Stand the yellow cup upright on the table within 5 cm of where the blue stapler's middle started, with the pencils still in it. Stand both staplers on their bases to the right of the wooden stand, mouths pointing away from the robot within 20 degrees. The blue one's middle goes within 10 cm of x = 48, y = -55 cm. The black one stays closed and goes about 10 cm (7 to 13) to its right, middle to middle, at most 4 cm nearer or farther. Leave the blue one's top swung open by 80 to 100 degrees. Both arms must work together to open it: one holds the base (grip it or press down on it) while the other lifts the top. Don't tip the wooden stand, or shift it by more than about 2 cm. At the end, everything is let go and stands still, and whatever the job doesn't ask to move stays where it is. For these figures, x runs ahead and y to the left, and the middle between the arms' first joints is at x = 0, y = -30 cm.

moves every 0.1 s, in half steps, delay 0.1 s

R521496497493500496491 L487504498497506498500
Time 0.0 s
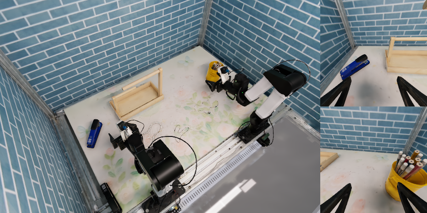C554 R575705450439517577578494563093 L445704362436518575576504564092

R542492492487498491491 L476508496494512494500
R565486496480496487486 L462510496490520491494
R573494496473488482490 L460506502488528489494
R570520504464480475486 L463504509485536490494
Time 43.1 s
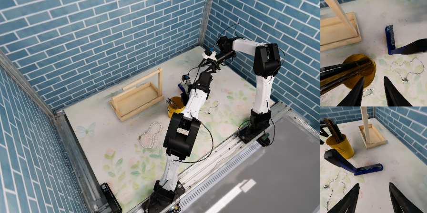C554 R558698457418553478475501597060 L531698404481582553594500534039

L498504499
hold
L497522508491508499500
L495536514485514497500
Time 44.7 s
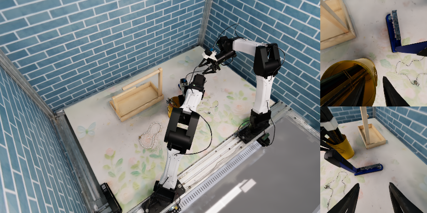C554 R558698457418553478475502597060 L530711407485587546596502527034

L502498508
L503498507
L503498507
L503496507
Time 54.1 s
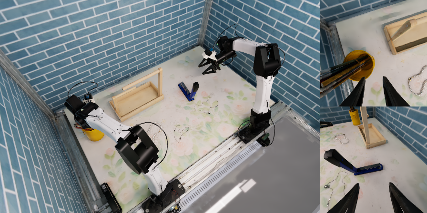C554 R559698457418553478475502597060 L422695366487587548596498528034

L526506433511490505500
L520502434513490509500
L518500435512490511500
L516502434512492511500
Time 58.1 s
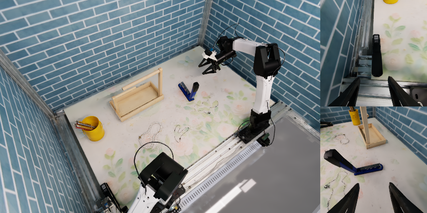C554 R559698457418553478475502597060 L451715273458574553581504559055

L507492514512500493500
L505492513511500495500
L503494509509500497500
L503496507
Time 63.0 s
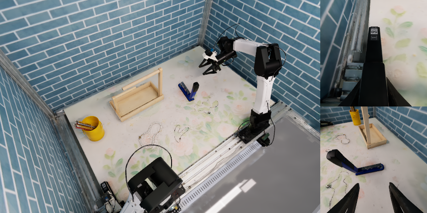C554 R559697456418553478475502597060 L447730282460573556581499559036

R493486449499492502500 L503466582503522499490
R493486447499492502500 L507476582503522499490
R490484450499492502500 L511482584504524498490
R493484449499492502500 L510480582503524499490
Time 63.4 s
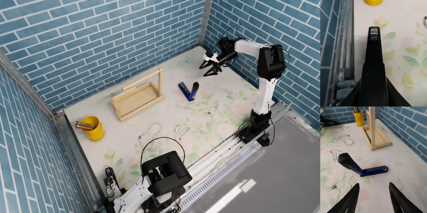C554 R559695450419553476473501596060 L448725296471573562590499543036

R491484448499492502500 L507478579502526504490
R493482447497492501500 L509474576501528506490
R493482447496492502500 L511470573500530507490
R494482448494494501500 L515464571500532507490
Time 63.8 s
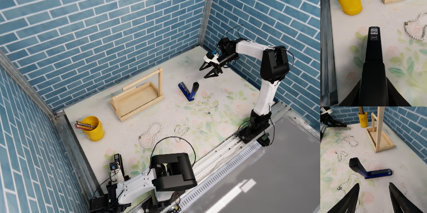C554 R558691443419553474469500595060 L453723311485573567597497526036

R494482448494494501500 L519458568502534508490
R494480448494494501500 L521450565503536507490
R491480448493494500500 L521442562502536508490
R491482448493496500500 L526438561503536509490
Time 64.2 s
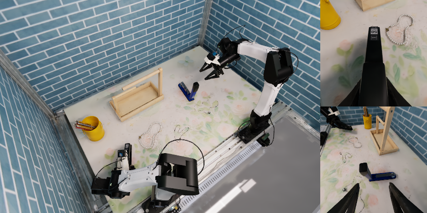C554 R557688437420553472466498594060 L459721321499573568600495507037

R491484448491496499500 L533440558503536509490
R493486447491496499500 L540442556503534507490
R490484450493496500500 L542442555503532507490
R491488448493494500500 L545442555504530508490
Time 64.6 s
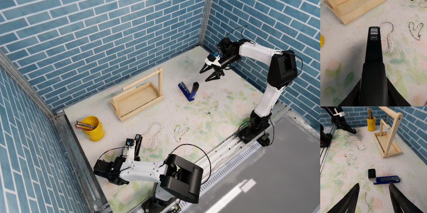C554 R556685431420552470464499593060 L466715330514573567599496484037

R491490448493494500500 L545442555504526508490
R490492450493494500500 L545444555506524506490
R490494447493494500500 L544444556506522506490
R489494449493494500500 L544444556507520507490
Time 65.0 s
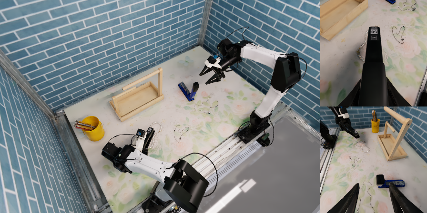C554 R554682422422552466460499592060 L479709339529574561593495463037

R488494451494494501500 L545444559509518508490
R487494455496494502500 L543444561509516508490
R486494457496494502500 L544444564512516508490
R486494457496494502500 L541442568513514509490
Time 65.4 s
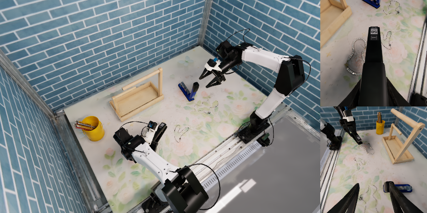C554 R553680415423552463457501590060 L491706345539574554586491450037

R484492456499494502500 L540440573515514510490
R484494456499492502500 L539440577518514510490
R486494457499492502500 L538440579518514510490
R486496459497494501500 L539442582519514508490
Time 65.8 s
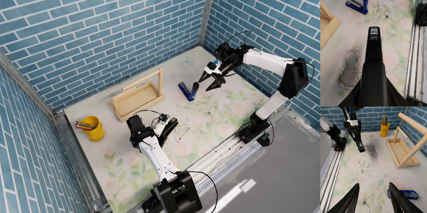C554 R551678407425551459452501588060 L502702352546575548579490439037

R488498458497494501500 L542438584519516508490
R485496458497494501500 L544436585522518507490
R485494458500494500500 L547434587523518506490
R486496464500494500500 L545434583523518506490
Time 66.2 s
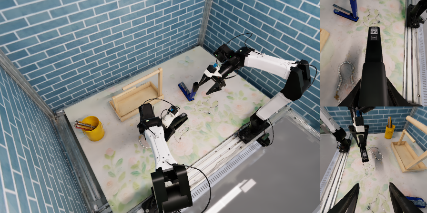C554 R550677401426550455449502586060 L510699358551576541572489431037

R487498469 L539438577523516506490
R488502478499498497500 L531440569524512504490
R492506487 L515450553524506504490
R492506490 L512452549522506503490
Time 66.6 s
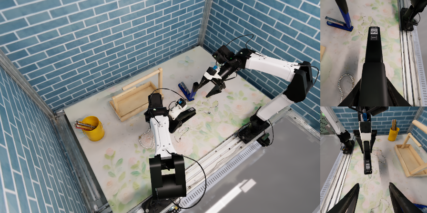C554 R548675394428549451445502584060 L519695366555575535563490423037

R493504493503500499500 L511452548522506503490
R492504490 L513450552522508503490
R493504493 L512450549522508503490
R493506493503500499500 L511452544522508503490
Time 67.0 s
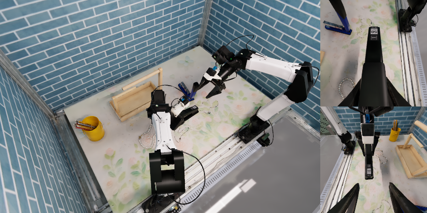C554 R548674392428549451444502583060 L522694369557575533560490421037

R492506494 L511454541522508503490
R493506493 L512454539522508503490
R492506494503500499500 L511454541522508503490
R495508497 L508454539522506503490
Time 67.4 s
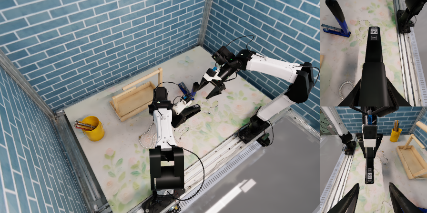C554 R547674391429549450444503583060 L524693370557576532558489419037

R494508501 L503456536522504503490
R493508503 L498458532522502503490
R493508503 L498460532522502503490
R493508503 L498460532523502501490
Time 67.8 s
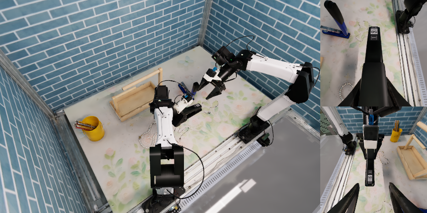C554 R547674390429549450444503583060 L525692371558576531557489419037

R496508502 L498460532523502501490
R497506501 L497464529522502503490
R499504502 L498472525518502502490
L497482515513502502490
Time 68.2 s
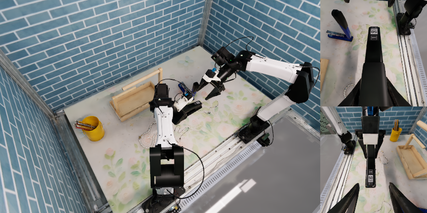C554 R547675391429550451444502583060 L525689373558574534557494418037

L498490506507500500490
L499494502
L498496499
hold
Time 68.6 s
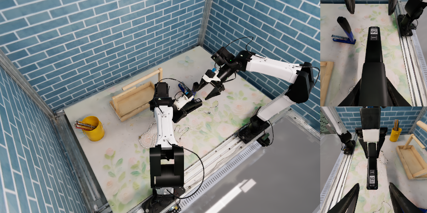C554 R546675391429550451444501583060 L525688375558573537556498417036

L499498497
L501498496
hold
hold
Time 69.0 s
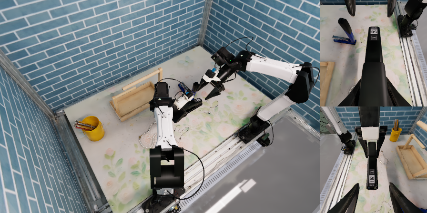C554 R546675391429550451444501583060 L525687375558573538556499417037

L501504498
L501506498
L501506498
R490514491 L501504498
R479528481 L501504498
R469540474500500500495 L501504498
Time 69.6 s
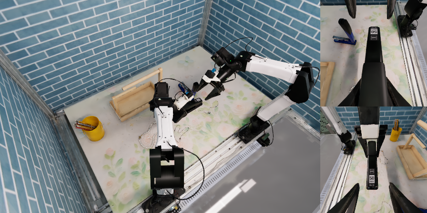C554 R546676390429550450444502583060 L525687375558573538556499417036

R462536477502502501495 L501504498
R463526487504504505500 L499504497
R469512496504504505500 L499504497
R471508500503504507500 L501504498
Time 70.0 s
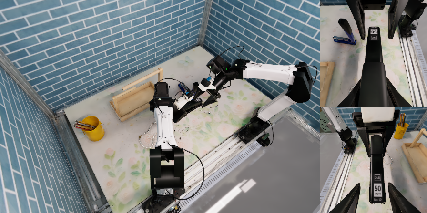C554 R543683385431551449442504582056 L525687375558573538556499417036

R472508498504504505500
R476514496
R477514494
R479512498
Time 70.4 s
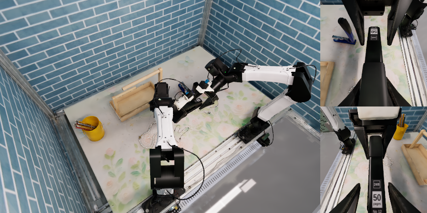C554 R540685383430551450443503582056 L525687375558573538556498417036

R479512498
R479514498
R479516498
R484514499
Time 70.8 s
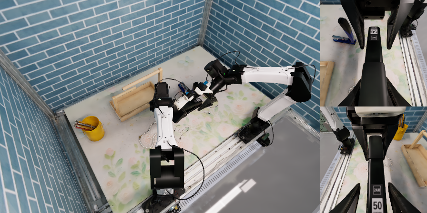C554 R539686382429550450443502582056 L525687375558573538556498417036

R486510503
R488506504
R491504503
R492506502500502500460
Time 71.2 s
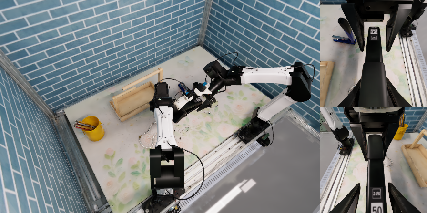C554 R538687382429550451444501583056 L525687375558573538556498417036

R492506502498502499460
R492506502498500499462
R496504499498500499465
R496502499498500499465
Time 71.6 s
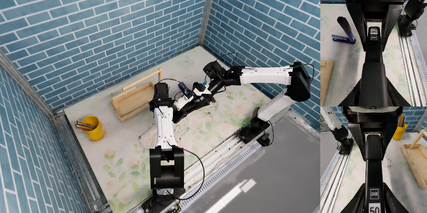C554 R537688383429550451444501583035 L525688375558573537557497418036

R497500501498502499465 L501498503
L501496503
L501498503
L502496504
L502496504
L502496504
L502496504
L502496504
L502496504
L502496504
L501496506
L502496504
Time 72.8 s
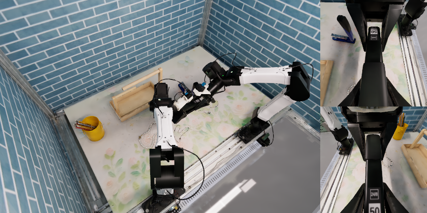C554 R537688382429550451444502583035 L524688374557573537557497418036

L502496504
L502496504
L502496504503502499524
L502496504503502499524
L502496504503502499521
R502488497504494508490 L493514488492498502500
R503480492507490512490 L487526479485496504500
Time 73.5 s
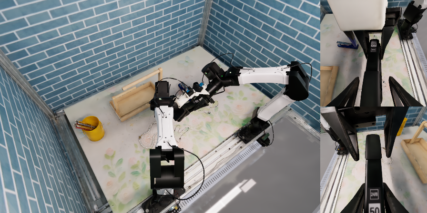C554 R537690384430553453448507585035 L526684378559569541555503416059

R503480492505490511490 L487526479485496504500
R503480492505490511490 L479514471485496504500
R503482492503492509490 L467502466488498504500
R518480505500496507490 L454482461492498504500
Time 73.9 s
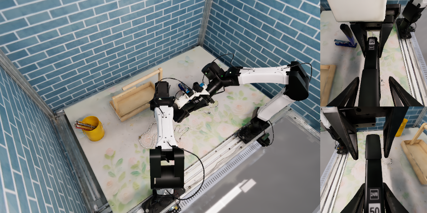C554 R537690383430553452446504584035 L525685376559571538555499417059

R534482521498500506490 L448462460
R545480540498518503490 L450444456
R548482554498532499490 L455440453
R545484552495542497490 L474460460
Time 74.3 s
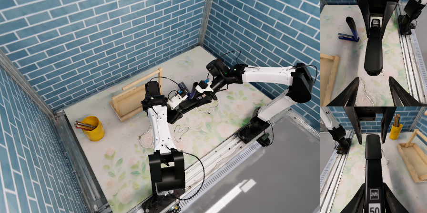C554 R541686387425550456449499586035 L516681372556573539558499418059

R537486556494548494490 L492480468497506498500
R531492565494556491490 L506494477497506498500
R526496573494560491490 L506494485
R524496582494562494490 L505492489
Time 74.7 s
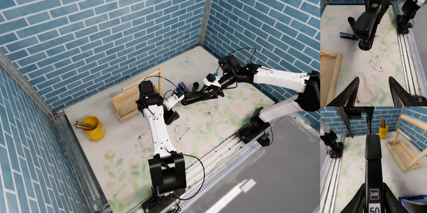C554 R548681394417548471467499594035 L513678369557573538557498418059

R524494589495564497490 L504492491
R527494596497564498490 L504492493
R528494598497566501490 L503492495
R528494601498566503490 L501494498
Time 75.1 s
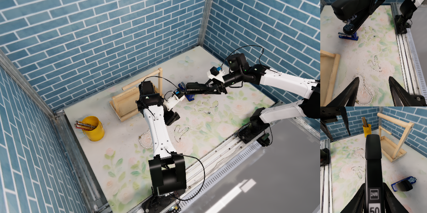C554 R552679404413549492492502600035 L514678367558573537556498417059

R530496602499566504490
R530498605501566506490
R531498608503566507490
R529506607504568508490
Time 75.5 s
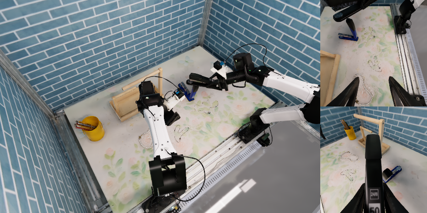C554 R557680413413549512516504599035 L514677367558573537556498417059

R528514608507568507490
R525526606507568507490
R524532608510566507490
R519540607511564505490
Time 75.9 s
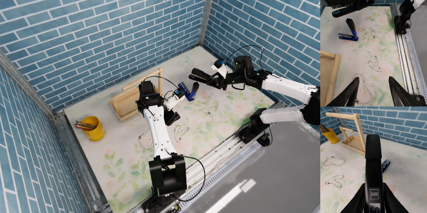C554 R561685423419550532540506592035 L514677367558573537556498417059

R515546602511562505490
R512546597513558506490
R509542590515554506490
R505538585517552507490
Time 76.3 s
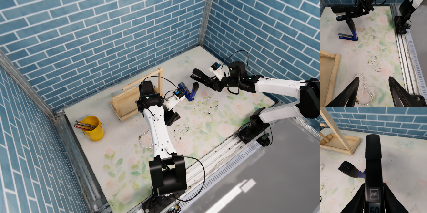C554 R563699434432554549562505579035 L514677367558573537556498417059

R504536583519550508490
R506536581518550510490
R505538578518548510490
R506538577518548510490
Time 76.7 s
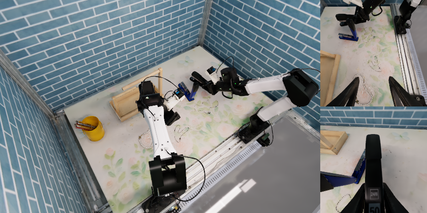C554 R563711439441557557571503570035 L514677367558573537556498417059

R506538574520546509490
R506512562519538511490
R508508556519536511490
R507502553521532512490
